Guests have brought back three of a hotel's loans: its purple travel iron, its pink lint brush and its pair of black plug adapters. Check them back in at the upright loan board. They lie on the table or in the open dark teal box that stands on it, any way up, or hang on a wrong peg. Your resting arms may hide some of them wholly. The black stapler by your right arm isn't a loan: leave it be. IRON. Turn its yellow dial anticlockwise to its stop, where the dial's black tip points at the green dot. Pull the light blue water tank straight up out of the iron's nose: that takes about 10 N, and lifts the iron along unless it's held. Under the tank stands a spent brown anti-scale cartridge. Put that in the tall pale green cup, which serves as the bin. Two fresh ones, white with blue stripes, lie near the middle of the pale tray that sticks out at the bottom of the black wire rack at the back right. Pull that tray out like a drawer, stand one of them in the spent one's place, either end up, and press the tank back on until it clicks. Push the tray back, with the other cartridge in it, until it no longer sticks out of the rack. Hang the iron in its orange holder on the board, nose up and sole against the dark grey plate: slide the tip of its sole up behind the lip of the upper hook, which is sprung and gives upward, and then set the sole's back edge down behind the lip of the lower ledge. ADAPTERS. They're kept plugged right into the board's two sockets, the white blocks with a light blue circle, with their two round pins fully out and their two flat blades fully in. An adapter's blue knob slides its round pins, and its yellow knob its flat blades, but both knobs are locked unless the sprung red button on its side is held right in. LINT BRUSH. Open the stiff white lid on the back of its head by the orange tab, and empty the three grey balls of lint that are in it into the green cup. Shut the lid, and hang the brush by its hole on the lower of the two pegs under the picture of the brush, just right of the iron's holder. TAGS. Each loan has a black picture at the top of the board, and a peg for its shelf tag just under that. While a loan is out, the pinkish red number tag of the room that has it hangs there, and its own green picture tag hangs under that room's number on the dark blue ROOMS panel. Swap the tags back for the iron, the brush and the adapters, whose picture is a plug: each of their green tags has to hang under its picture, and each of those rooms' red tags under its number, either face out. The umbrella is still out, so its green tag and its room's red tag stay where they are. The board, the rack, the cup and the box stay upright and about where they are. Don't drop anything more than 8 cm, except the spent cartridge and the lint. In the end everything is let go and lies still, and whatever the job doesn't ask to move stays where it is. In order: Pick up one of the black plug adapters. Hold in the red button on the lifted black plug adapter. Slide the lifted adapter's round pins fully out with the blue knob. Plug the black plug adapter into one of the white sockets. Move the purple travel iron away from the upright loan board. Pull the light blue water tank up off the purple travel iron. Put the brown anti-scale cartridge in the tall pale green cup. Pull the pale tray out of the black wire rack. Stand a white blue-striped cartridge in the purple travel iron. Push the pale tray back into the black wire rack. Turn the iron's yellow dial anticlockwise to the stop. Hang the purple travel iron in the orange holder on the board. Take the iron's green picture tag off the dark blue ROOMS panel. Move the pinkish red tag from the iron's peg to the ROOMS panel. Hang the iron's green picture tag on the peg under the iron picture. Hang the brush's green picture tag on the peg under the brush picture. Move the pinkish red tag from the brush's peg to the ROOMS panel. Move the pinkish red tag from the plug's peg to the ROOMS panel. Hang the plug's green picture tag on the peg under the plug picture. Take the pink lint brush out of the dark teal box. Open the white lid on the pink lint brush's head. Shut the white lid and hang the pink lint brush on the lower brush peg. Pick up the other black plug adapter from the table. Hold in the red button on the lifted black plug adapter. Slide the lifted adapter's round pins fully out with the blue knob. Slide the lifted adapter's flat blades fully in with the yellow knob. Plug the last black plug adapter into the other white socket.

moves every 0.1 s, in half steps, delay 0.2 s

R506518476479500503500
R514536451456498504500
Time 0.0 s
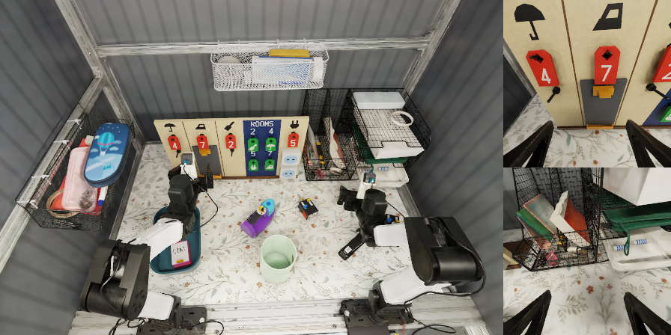C553 R595705379510540591599507487091 L449676387496518598600506503090

R525524431443498507494
R536504422437500509494
R544496413431500509493
R548502399423500511500
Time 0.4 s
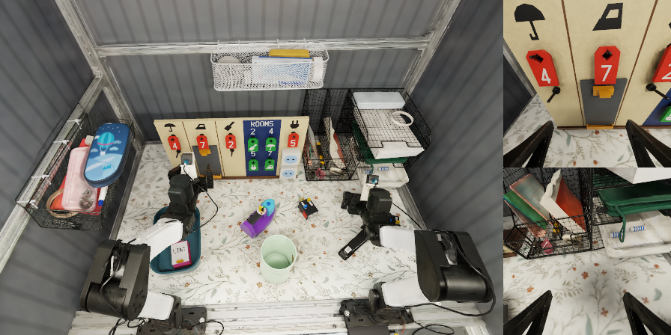C553 R599706372510556582598507484085 L449676387496518598600506503090

R558514383412500514492
R565518369405500515493
R573512375408502515492
R573508385411504515495
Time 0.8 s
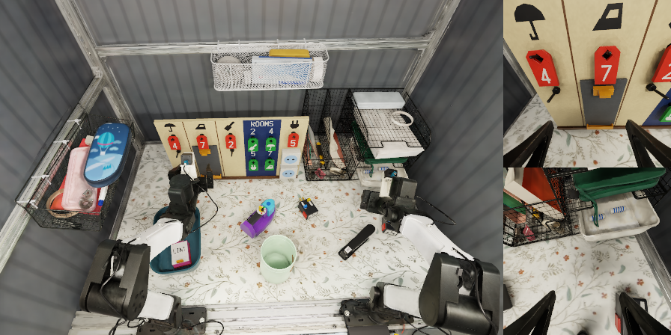C553 R613701362512579560597504476076 L449676387496518598600506503090

R559526421432502513500
R546540455455502509500
R519554473471498506500
R504552486483498504500
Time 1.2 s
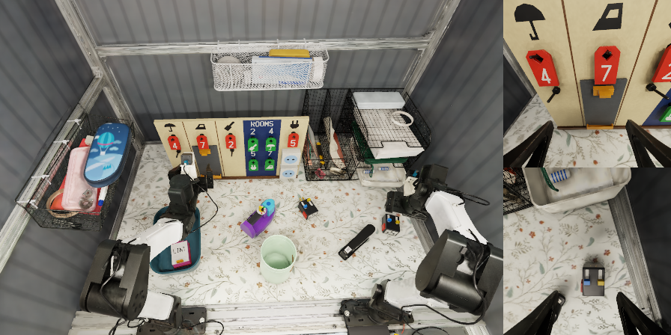C553 R626702353509594532595501470072 L449676387496518598600506503090

R502528493491498502500
R502516496
R500510494
R499508493
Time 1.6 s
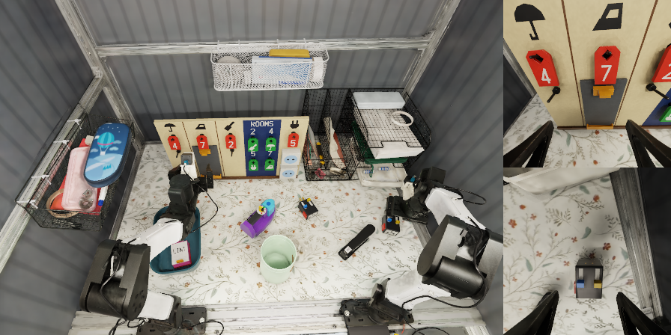C553 R626708352507596526596501471072 L449676387496518598600506503090

R501508492
R499510490
R499508490
R499506493
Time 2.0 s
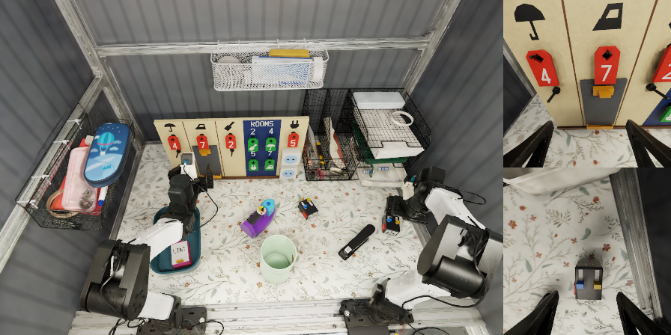C553 R626708352507596526596501471072 L449676387496518598600506503090

R500504494
R499502496
R499502496
R499500496
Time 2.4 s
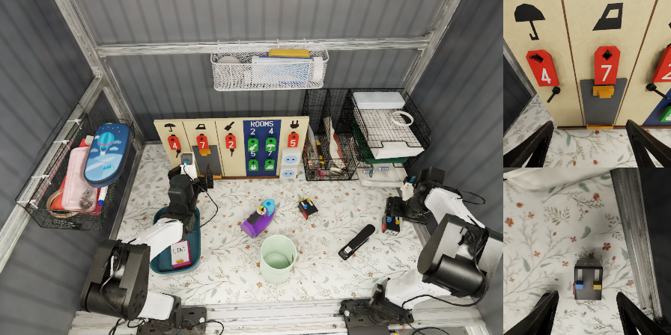C553 R627709352507597525596501471072 L449676387496518598600506503090

hold
hold
hold
hold
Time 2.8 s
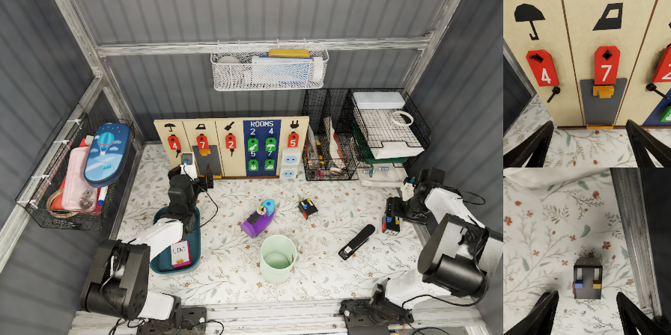C553 R627709351507597524596501471072 L449676387496518598600506503090

hold
R504508507503500497495 L525488489507518502500
R507518515507500496495 L549474477514534504500
R508538519507500496493 L584456444525560508500
R512552524507500496500 L610424420539580509500
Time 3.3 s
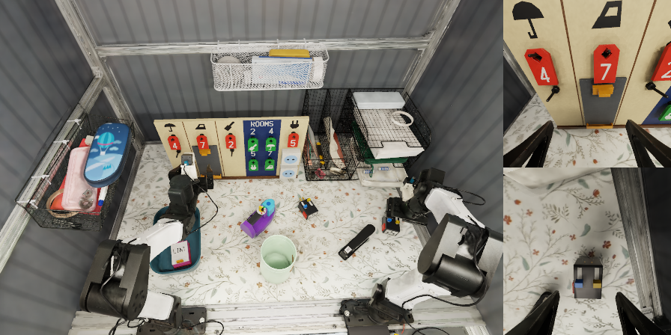C553 R626710351507597524596501471067 L451678386500520598600507498090

R511552525506500498500 L623408401547592510500
R511544525506500498500 L629404393550598510500
R509528523507500496500 L628414388549600511494
R507520520506500498500 L626422382547598512494
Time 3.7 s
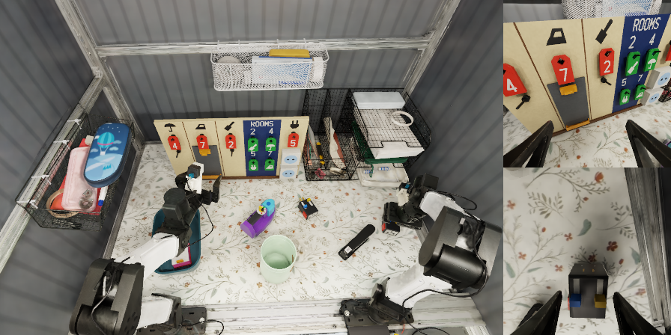C553 R627719351506597522596501471063 L466671373537506593592512462090

R504510515 L620426379547598512495
R503504513 L617430375547596512500
R502500512503500497490 L615432373546596514500
R502500509503500497490 L612432373547596512500
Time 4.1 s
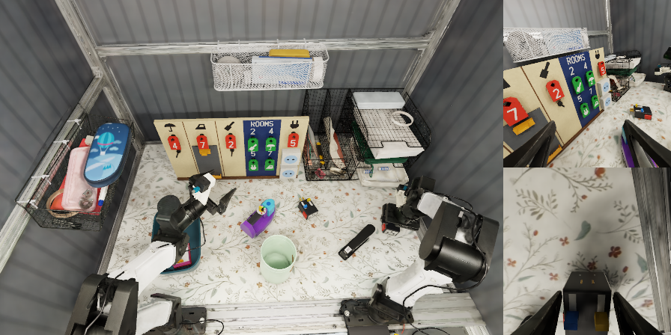C553 R627722352506597523596501471063 L483662359574493567566525429084

R502500509503500497460 L607426385546590511500
R502500509504502499460 L602428398545584509500
R500500506503500500460 L594444431532558507500
R498502501500500500460 L584460460522536505500
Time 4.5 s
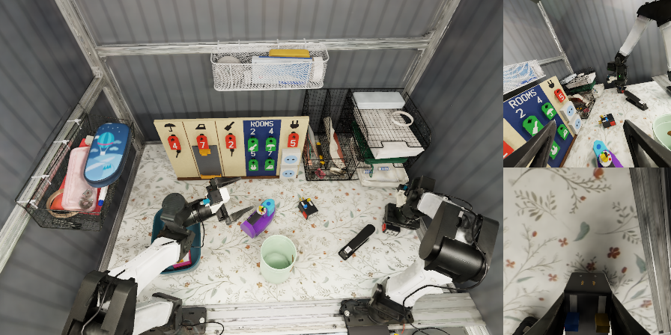C553 R627722352507597523596500471047 L500654342596489526528542414084

R493486498500494503460 L568476484513518502500
R489470496498490504490 L557484499506506500500
R481438484509464508490 L536488506503500500500
R474404472520440512490 L518486506502498499500
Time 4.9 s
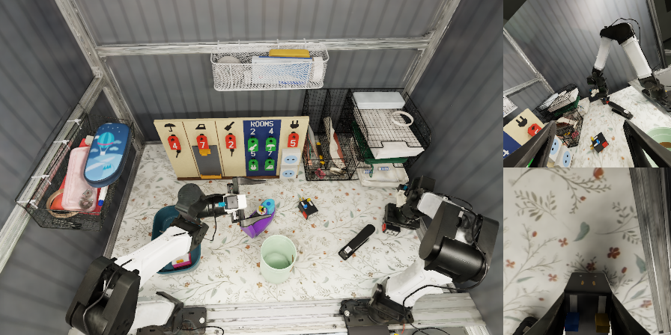C553 R627722352506597523596500471047 L513649336599489506511550414084

R458368463539420514490 L506484508
R439354452548406517490 L504484507
R407356456547406518490 L504484507
R385360461544408521490 L504484507
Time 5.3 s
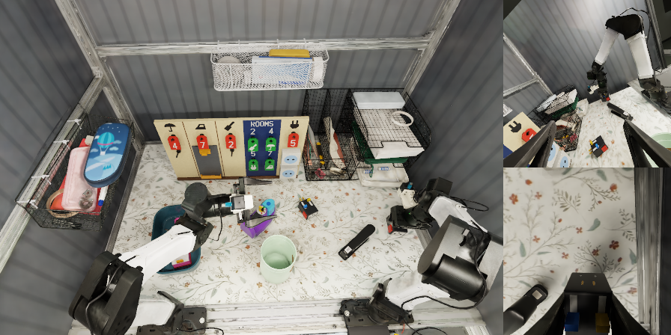C553 R626707346495594535600505499047 L514649336599489506511550414084

R372362473542416519490 L504486507
R367362476541422518490 L502488506
R361368479540428516490 L503496503
R357370483538432517490
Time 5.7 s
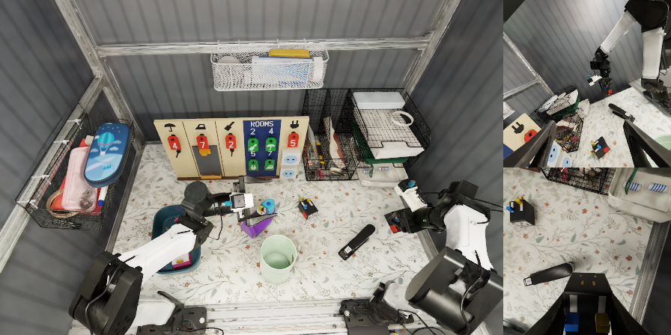C553 R613689342475585547592506539047 L515648337599488507512551415084

R354374485538436517490
R356376486538440517490
R355378487538442517490
R356380488538442517490
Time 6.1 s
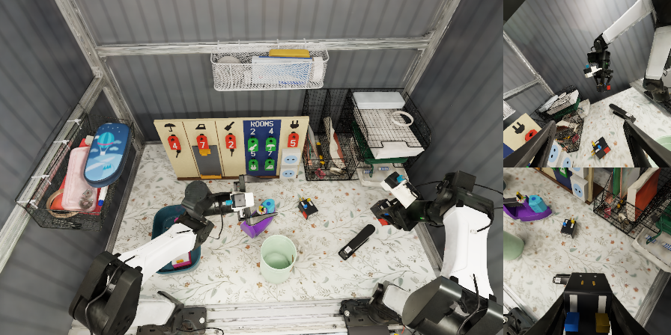C553 R593672341457575549574498568047 L515648337599488507512550415084

R353384488540442519490
R355386490541444520490
R352386489544442521490
R352382492548442522490
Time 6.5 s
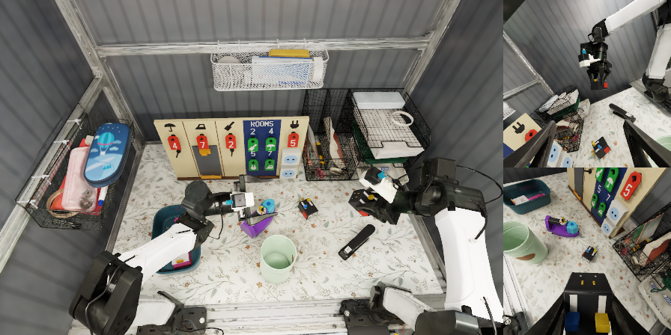C553 R571658340438565544548487587047 L515648337599488507512551415084

R348384488553436526490
R346388486559432529490
R350406478558428532490
R355420474557426533490
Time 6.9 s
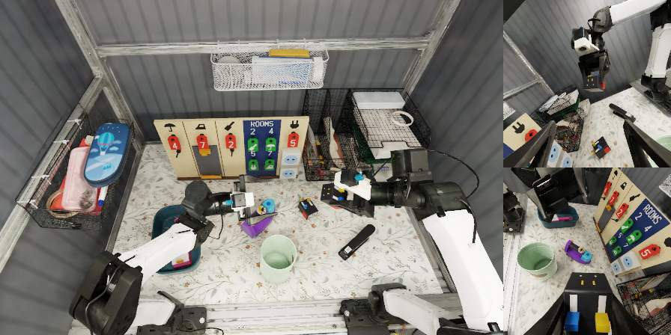C553 R547647338420552531517470594047 L515648337599488507512551415084

R390442473545440528490
R421464475528454521490
R460472481519472516490
R480474486513484512490
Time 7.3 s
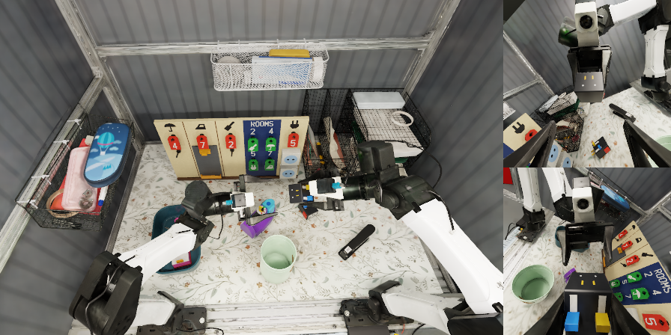C553 R528642335409539512492454588047 L515648337599488507512551415084

R490474485511488509490
R493476485508490509490
R494476484506490508490
R494476484506492508490
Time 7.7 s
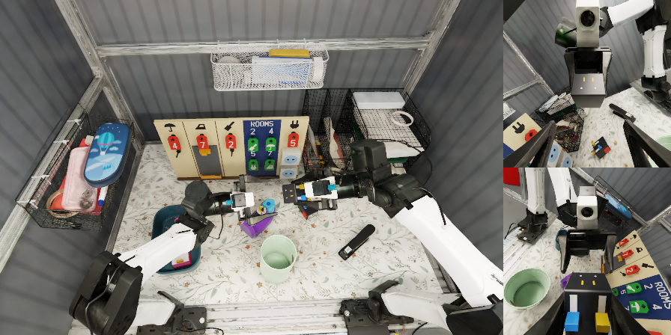C553 R526642335408538510489451586047 L515648337599488507512551415084

R496478485505492506490
R498482488505496506490
R499484493504498505490
R502486496
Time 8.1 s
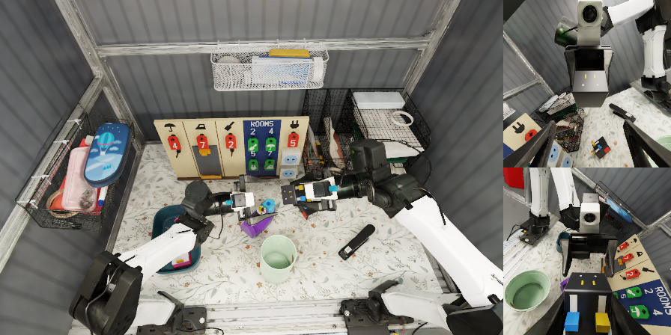C553 R525641334407536507487450586047 L515648337599488507512551415084

R502494499
hold
hold
hold
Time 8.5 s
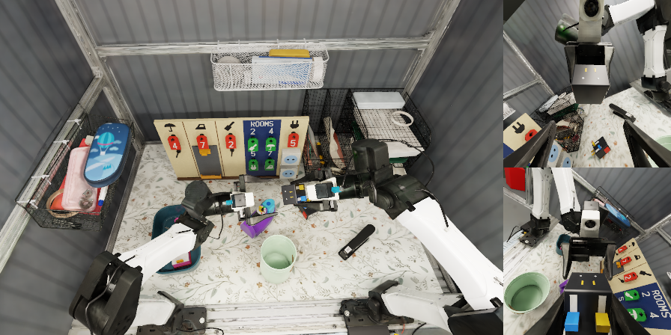C553 R525639333406534507488448585047 L515648337599488507512551415084

L504496499503498503500
L507494499504494507500
L524490501505492506500
L537486500504492505500
L547486502501494502500
L549492508
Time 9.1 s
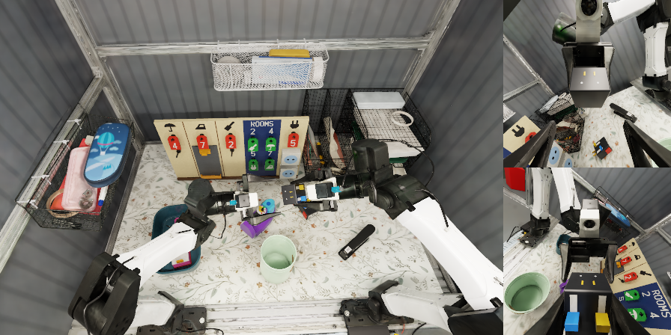C553 R525639333406534507488448585047 L519646336599490507512553416084

L542502512497494503500
L533508511495496504500
L523506509
L521502509
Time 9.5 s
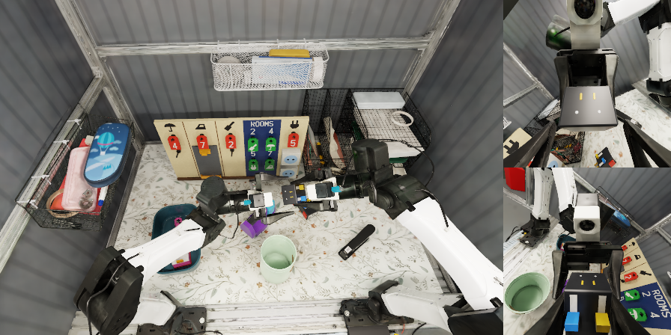C553 R525639333406534507488449585047 L526644335599490507511554417084

L512504505
L507504505
L500506506498498501478
L500504506498498501478
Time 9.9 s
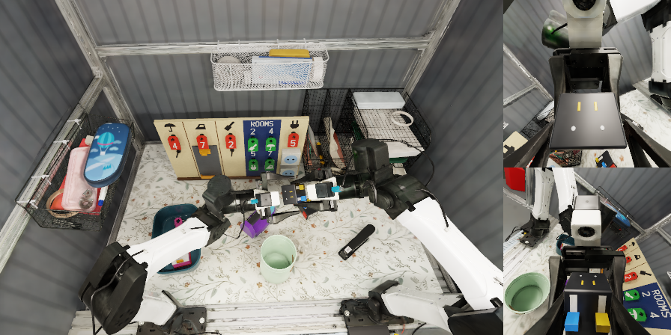C553 R525639333406534507488448585047 L529644336599490507512554417084

L501504504498498501489
L498504504
L500504503
L500502503
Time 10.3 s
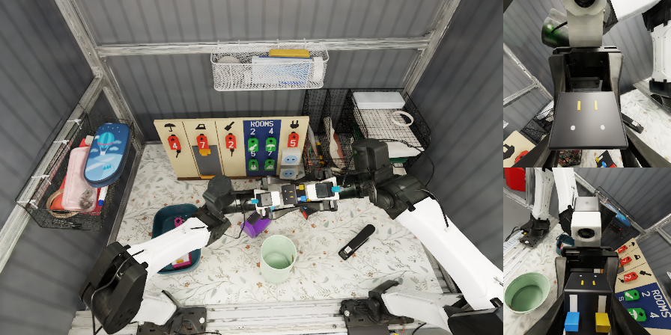C553 R525639333406534507488448585047 L529644336599490508512554417062

L500502503498500501491
L498502501500500500491
L498500501500500500494
hold
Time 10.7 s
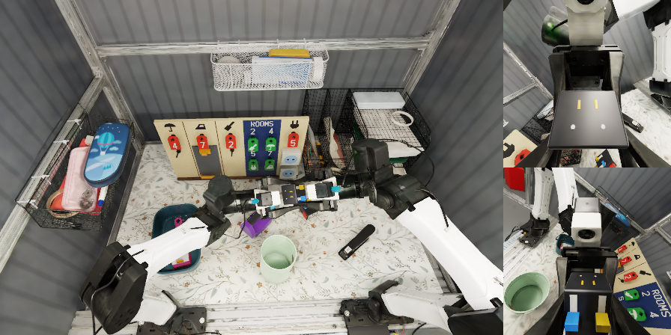C553 R525639333406534507488448585047 L529645336599491508512553416054

hold
hold
L502500499500502500460
L502500499500502500460
L500502497500502500460
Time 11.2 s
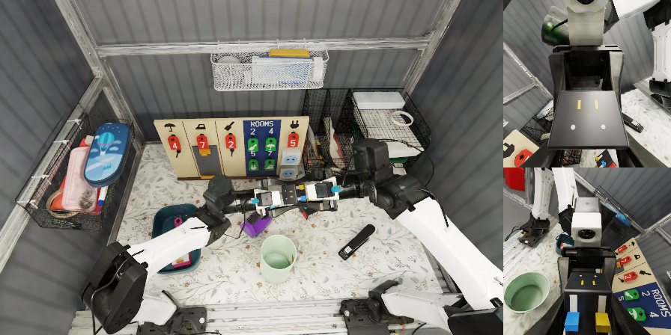C553 R525639333406534507488449585047 L529644337599491509513553416048

L500502497500502500460
L500502497500502500460
hold
hold
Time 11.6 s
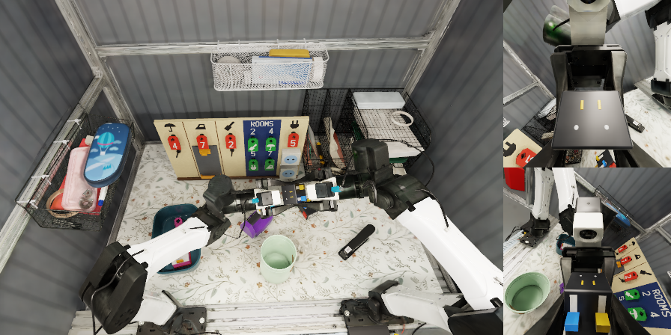C553 R525639333406534507488449585047 L529644337599490509513553416048

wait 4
R500498500500500500518
R500498500500500500518
R500500497500498500516
R500506494
R514510486495494497500 L497496503
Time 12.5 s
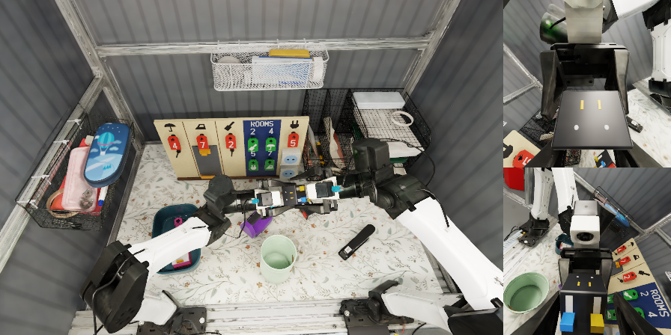C553 R525638333406534508488447584063 L529645336599491507510553416048

R526508478492492496500 L498496504
R552498474492492496500 L498496504
R570488472490494498500 L498496501
R566486476492496499500 L498496501
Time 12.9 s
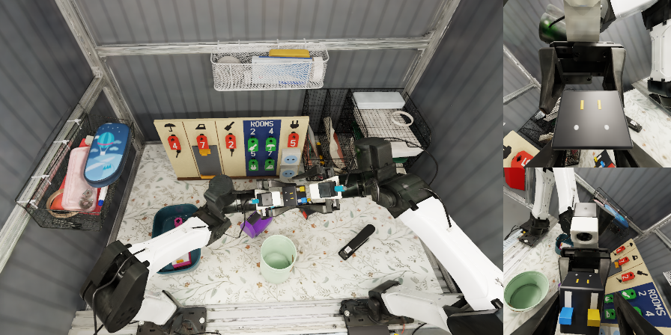C553 R528637333406534508488447584064 L529645336599491507511553416048

R550492476487496500500 L498494501504496499490
R534512479467502502488 L499498511513492500490
R529526488449512504488 L500500518523486499490
R537538503424524507480 L503506531534478500490
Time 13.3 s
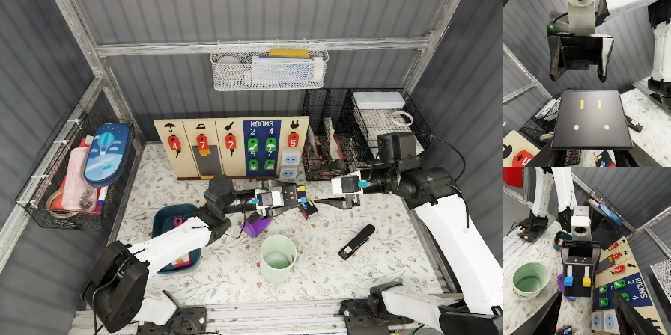C553 R538632333406533511491446584059 L529645336599491508512554417048

R543546511406534509486 L507512539541472499490
R539558522393540510479 L508522546544470502490
R533566527387542512486 L510528546544468502490
R517572530387542512480 L512526545544470502490
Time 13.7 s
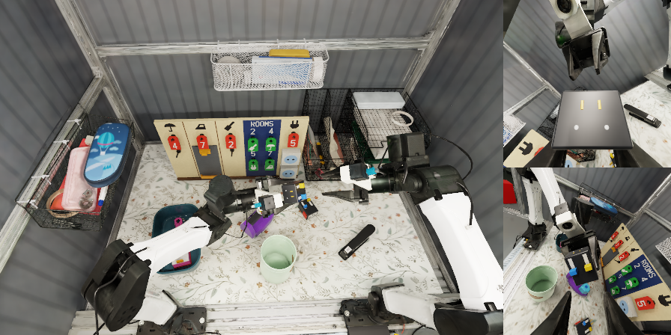C553 R545635337408534517508473596033 L529646341598489517519568429048

R511574535390542512487 L512522542544470502490
R502566527410532508480 L512522532534478503490
R501560523430524504486 L511522525523484502490
R500544513454514502500 L507514515516490500490
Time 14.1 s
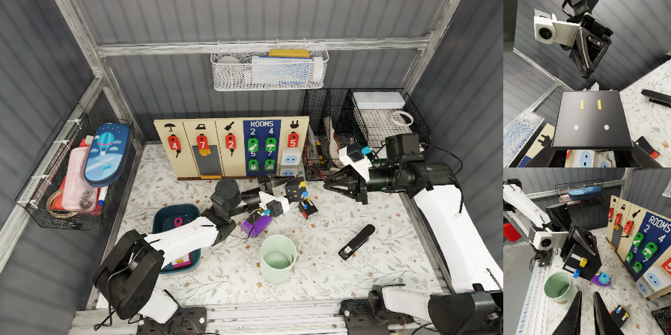C553 R547643343409537517526520594003 L531651347596489527525580446048

R501536502469508500500 L505506506509494498490
R500528497480504498500 L504502502506498498490
R500526494483502499500
R500526494485502497500
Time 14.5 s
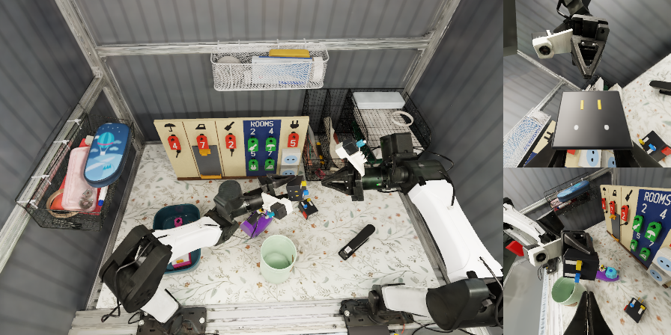C553 R547645345409538517531533589000 L532653349595488530526583451048

R503526495486502499500 L503504500
R502524496487502498500 L503504500
R502518496490500498500
R499510496494500500500
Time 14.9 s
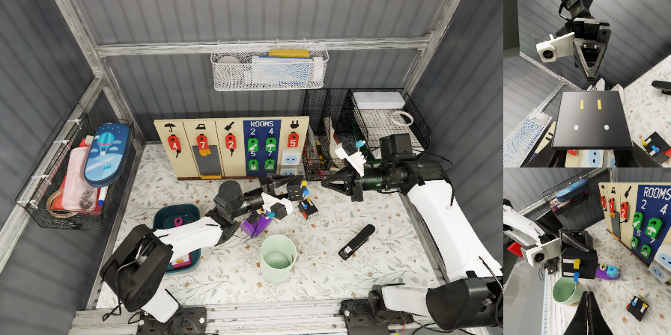C553 R547647345409539517532536588000 L532653349595487530527584452048

R500504494
R502500496
R500496497
R500494497
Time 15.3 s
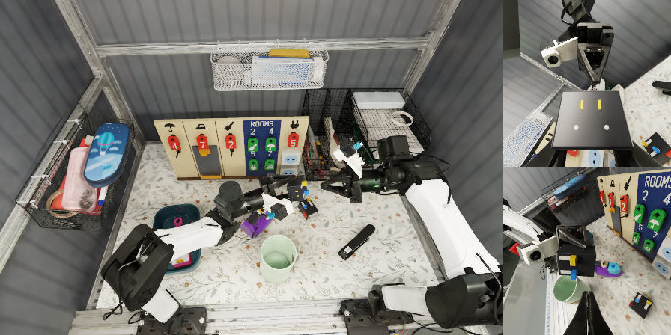C553 R547649345410540516532539586000 L532653349595486530527584452048

R499494498
R499494498
R499494498
R499494498
R500496500
R500496500
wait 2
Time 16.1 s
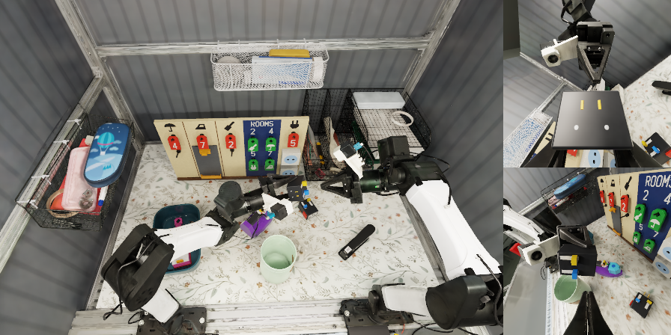C553 R547649345410540516532539586000 L532653349595486530527584452048

R488504510500504497500
R477508519500508497500
R462518520497508497500
R453528519496508495500
R456528516497506497500
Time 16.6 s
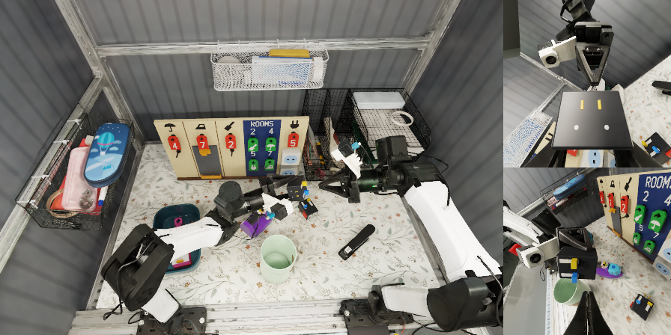C553 R544650345410540516533539586000 L532653349595486530527584452048

R463526515500504497500
R480516514500504497500
R491508511
R494502502
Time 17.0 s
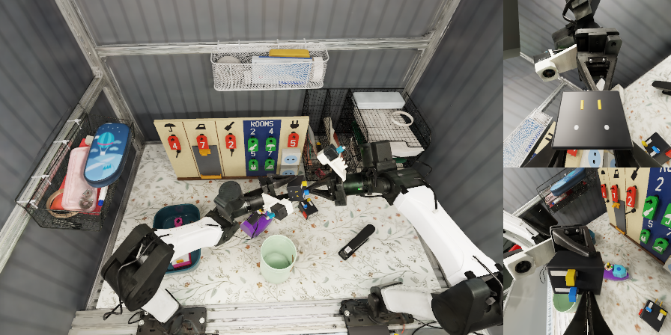C553 R538654345410542515533542585000 L532653349594487530527584452048

R493500495
R491492484
R491486474
R490482469502504499500
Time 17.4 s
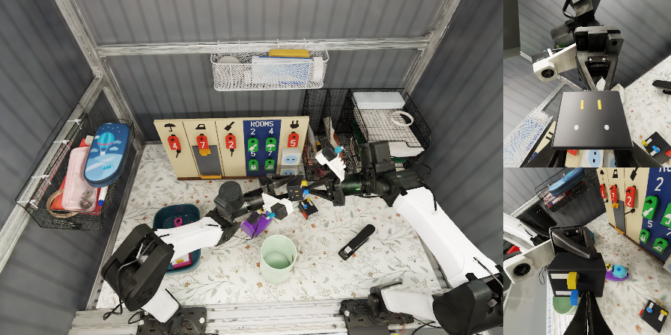C553 R537653344410542515534541585000 L532653349594487530527584452048

R487480464
R482476457 L498504504
R481476456501496504500 L496504508
R482478460501496504500 L496506508497494503490
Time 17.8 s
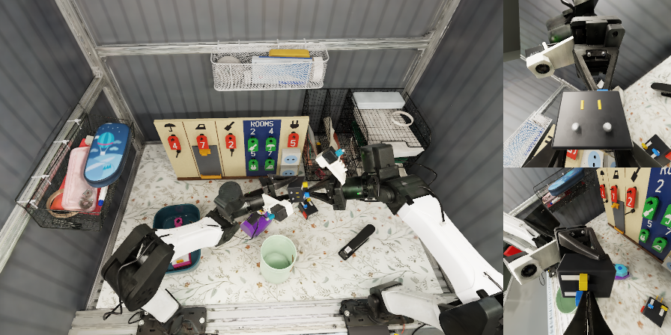C553 R536650340412544519537539584000 L533652348595486528527584452048

R486480465504494505500 L498506507
R483480470502490506500 L498506510497494503490
R481482472502488509500 L496508511497494503490
R482484473501486510500 L496508514497494503490
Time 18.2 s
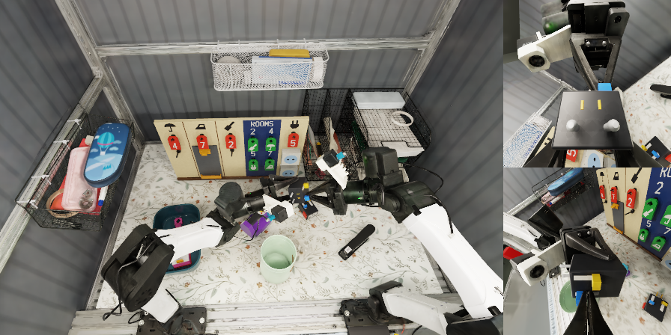C553 R536649338414545522541537583000 L533652347595485526526584452048

R482482473501486510500 L496508511497494503490
R481482472501484510500 L496506511497494503490
R480480470503482510500 L496506511498494501490
R483488483502482512500 L496506511498494501490
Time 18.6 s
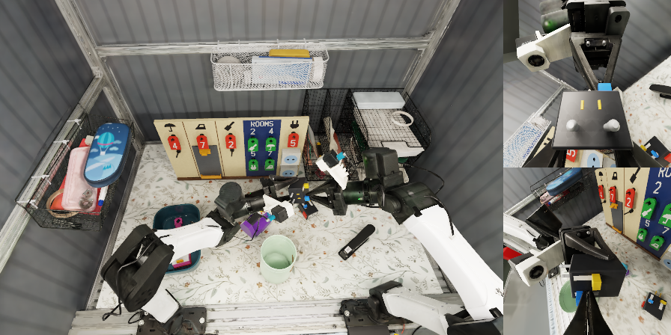C553 R536649338414545523542537583000 L533652347595486526526584452048

R486498493501482510500 L498506513
R497510503496480508500 L498508513
R503522510491480508500 L496506511
R523504502490482506500 L498502507
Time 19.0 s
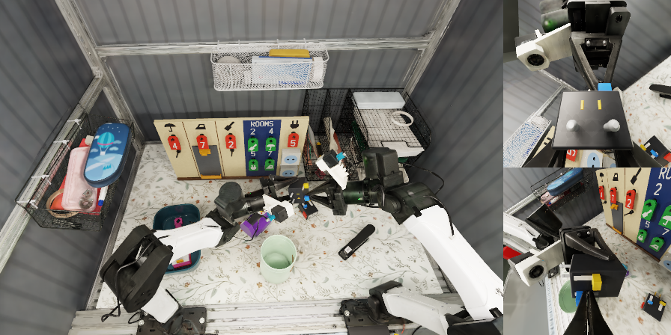C553 R536650338413545522540537584000 L533652347595487528526584451048

R540484492488488505500 L498494501
R543456495495496504500 L500488494506504495490
R538446504503500503500 L502486487506508495490
R528474511 L508482475507512496490
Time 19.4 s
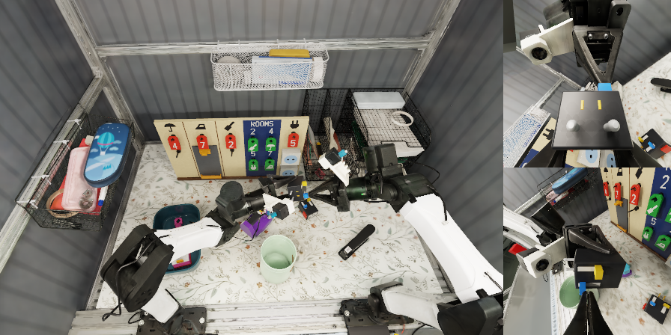C553 R540647339410542514533541585000 L532655351593490535527582451048

R520500514496504495500 L508476472509514495490
R514518514492504494500 L506478474509512495490
R514518517494506492500 L505478478506510495490
R514516520496506493500 L503484485505506496490
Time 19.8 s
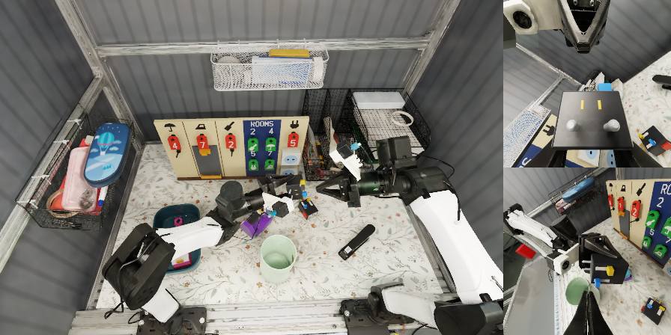C553 R542642338409539514530540586000 L532655351594489534527583451048

R514512520498506494500 L501488489
R510512518498506494500 L501492492
R508508512500504494500 L500492494
R505506506 L500494497
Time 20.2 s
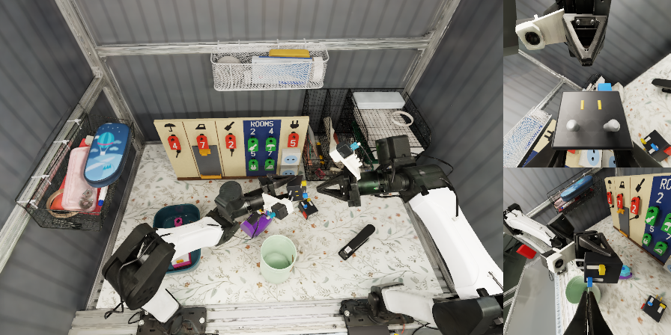C553 R543643339410540514532542585000 L532654350594487531527583452048

R504504505
R503504503
hold
hold
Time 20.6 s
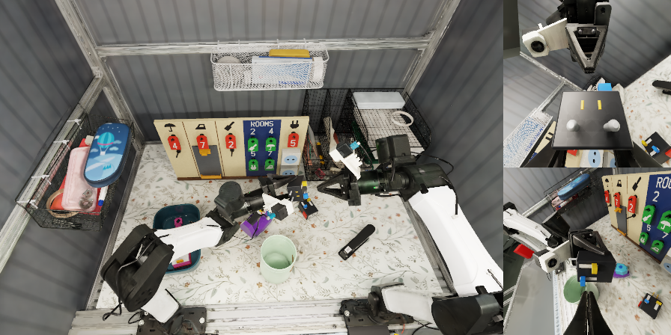C553 R543644340410542515533541585000 L532653349594487530527584452048

hold
hold
L497504503474504494490
L494504505446506486490
L486502512410510477490
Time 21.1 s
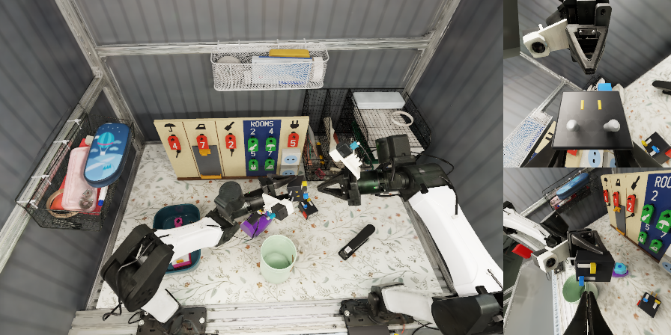C553 R543644340411542515534540585000 L532653349594487530527582451048

L479500515383512471490
R500498506501502502500 L474496519368512465490
R500494513503504500500 L471494525364512463490
R495486528514514504514 L471492525363512462490
